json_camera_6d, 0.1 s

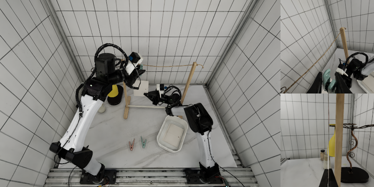R 37 2 862, -96 -26 -14, 10 -74 66, 1. L 6 -113 617, 80 -32 51, 51 81 -29, 21. Camera 896, 0 -64 -76
{"right": {"position": [0.037, 0.002, 0.862], "rotation": [0.277, -0.618, -0.735, 0.102, -0.742, 0.662], "gripper": 0.001}, "left": {"position": [0.006, -0.113, 0.617], "rotation": [0.323, -0.487, -0.811, 0.508, 0.812, -0.286], "gripper": 0.021}}

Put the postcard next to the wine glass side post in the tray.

{"right": {"position": [0.059, 0.030, 0.828], "rotation": [0.271, -0.685, -0.677, 0.340, -0.589, 0.733], "gripper": 0.000}, "left": {"position": [-0.027, -0.048, 0.630], "rotation": [0.400, -0.649, -0.647, 0.606, 0.717, -0.345], "gripper": 0.015}}
